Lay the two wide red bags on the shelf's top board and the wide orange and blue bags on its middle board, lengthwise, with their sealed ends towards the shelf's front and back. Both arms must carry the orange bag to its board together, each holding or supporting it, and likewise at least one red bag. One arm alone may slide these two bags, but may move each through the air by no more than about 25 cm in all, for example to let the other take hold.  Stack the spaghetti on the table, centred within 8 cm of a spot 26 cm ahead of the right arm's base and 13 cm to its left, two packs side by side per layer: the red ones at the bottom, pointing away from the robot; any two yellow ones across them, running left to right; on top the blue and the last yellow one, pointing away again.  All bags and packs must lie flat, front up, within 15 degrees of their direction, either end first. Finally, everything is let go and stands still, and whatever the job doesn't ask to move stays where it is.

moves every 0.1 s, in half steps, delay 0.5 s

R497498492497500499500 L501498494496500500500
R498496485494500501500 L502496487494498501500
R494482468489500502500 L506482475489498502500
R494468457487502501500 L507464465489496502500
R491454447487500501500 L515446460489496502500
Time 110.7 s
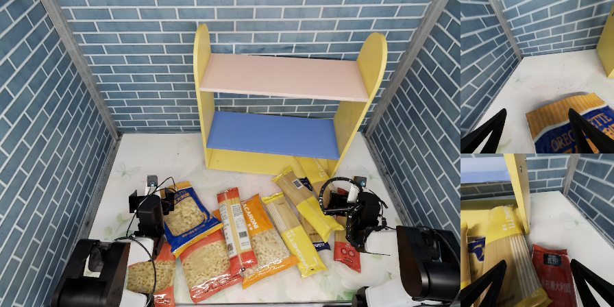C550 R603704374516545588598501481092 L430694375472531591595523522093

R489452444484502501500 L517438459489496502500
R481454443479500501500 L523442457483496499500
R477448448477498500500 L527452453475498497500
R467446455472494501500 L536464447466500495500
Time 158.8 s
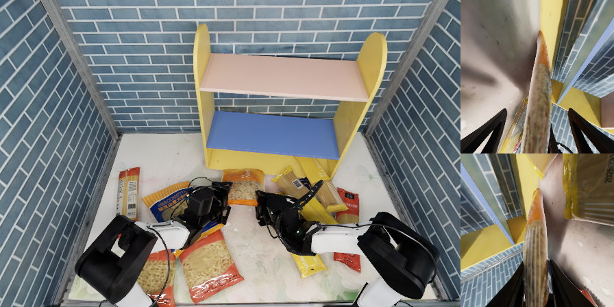C550 R522696368465542583494588453032 L499698371553545571509413548091

L518494491497506495471
L518492491498506497474
L516494492498506497474
L516494492498506497474
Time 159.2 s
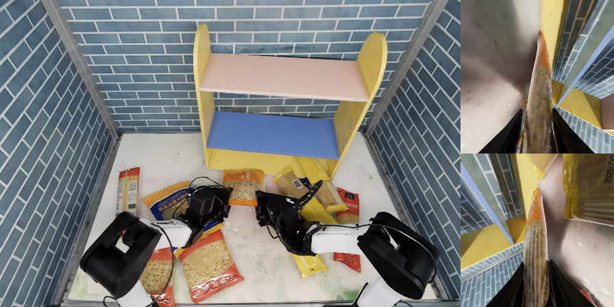C550 R522696368465543583494588453032 L500699372553544572508412547037

L515494491498506497490
L515492491498506497490
L513492490498506497490
L513492490498506497490
L513492490498506497490
L513492490498506497490
L513492490498506497490
L513492490498506497490
L513492490498506497490
L513492490500506496490
L513494490500506496490
L513494490500506496490
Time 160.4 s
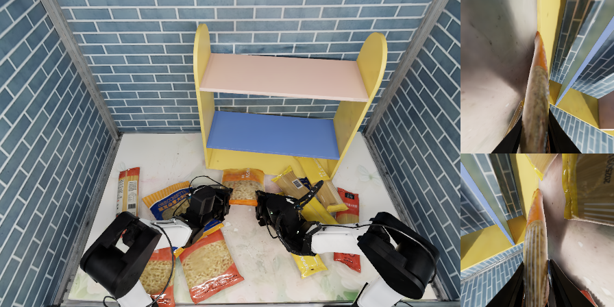C550 R522696368465542584493588453032 L500698372553543573507412547027

L513492490500506496490
L513494490500506496490
R500500493501500497490 L509492480500506496490
R501498483 L506488472500504496490
R500492458503504498490 L501484445502504496490
R499484434507506496490 L495480423504502495490
R499476418513508494490 L489474406510500494490
R501470415519510493490 L488464404516500492490
R499452426530510491490 L491446416529502489490
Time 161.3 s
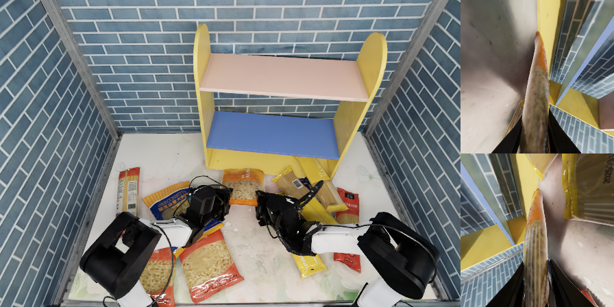C550 R523696368465542584493588453032 L500698372552544573507412547026

R495432439540508492490 L492428430539504487490
R492404460553506491490 L496404451554506488490
R490374476564504493490 L499380465565508488490
R490354492570504492490 L503358482573510488490
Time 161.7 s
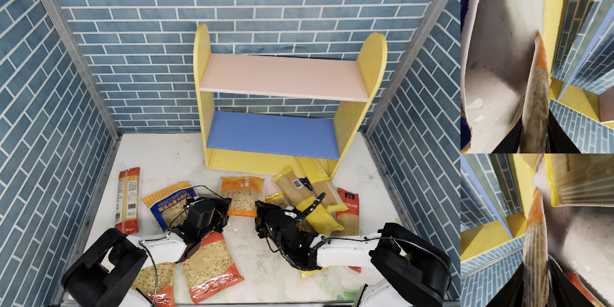C550 R521695356465542584493588453032 L498697360551544573508412547026

R492344498571504489490 L507348489573512488490
R496342505564504489490 L513342494570512487490
R500344507557504490490 L517342497566512485490
R499352522550502493490 L524346509559514485490
